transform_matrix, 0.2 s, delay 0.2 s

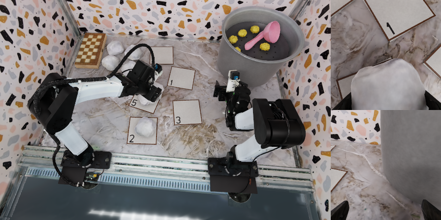R 365 -293 105, 96 2 -27, 4 -100 8, 92. L 324 47 83, 48 -34 -81, -59 -81 -1, 76. Camera -169 -36 844, 45 2 -89, 5 -100 0
right matrix: 0.272 0.045 0.961 0.365 0.090 -0.996 0.021 -0.293 0.958 0.080 -0.275 0.105; gripper: 0.092
left matrix: 0.652 -0.590 0.476 0.324 -0.481 -0.807 -0.342 0.047 0.587 -0.006 -0.810 0.083; gripper: 0.076

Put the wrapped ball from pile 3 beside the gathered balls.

left matrix: 0.703 -0.467 0.536 0.346 -0.374 -0.884 -0.280 0.106 0.605 -0.004 -0.796 0.096; gripper: 0.075
